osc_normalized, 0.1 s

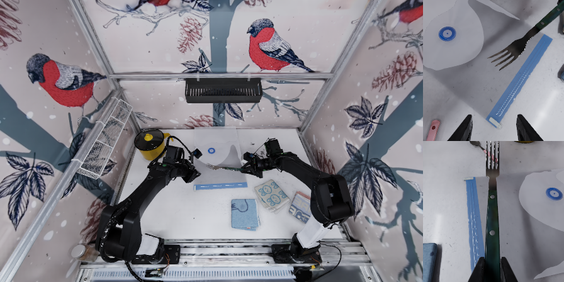R 349 -101 126, 11 80 -59, 99 -13 2, 14. L 329 141 149, 38 -54 -75, -77 -63 6, 47. Camera -98 64 897, 64 0 -77, -1 -100 0

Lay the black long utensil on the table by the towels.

[0.002, -0.124, 0.008, 0.000, 0.004, -0.235, 1.00, 0.007, 0.048, -0.012, 0.037, 0.045, 0.249, -0.04]
